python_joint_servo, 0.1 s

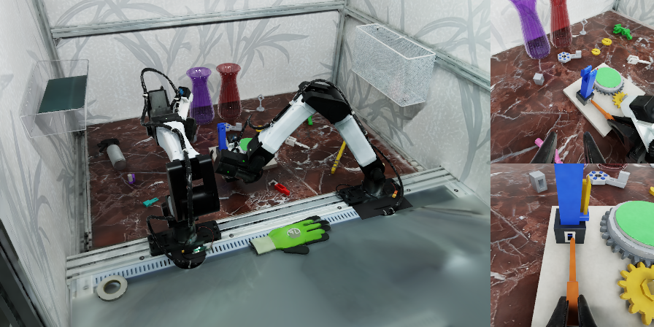R joints 77 124 74 -16 57 62, 240 88 36, 87 1 -50, 2 -100 1, 10. L joints 3 41 38 -32 35 22, 248 218 217, 69 -54 -47, -62 -79 0, 25. Camera -805 397 861, 76 -26 -60, -32 -95 0
right.servo_j([1.341, 2.167, 1.297, -0.281, 0.999, 1.073])
right.gripper.move(0.010)
left.servo_j([0.053, 0.714, 0.662, -0.557, 0.611, 0.379])
left.gripper.move(0.025)

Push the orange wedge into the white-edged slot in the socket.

right.servo_j([1.335, 2.170, 1.295, -0.250, 0.988, 1.059])
right.gripper.move(0.000)
left.gripper.move(0.026)
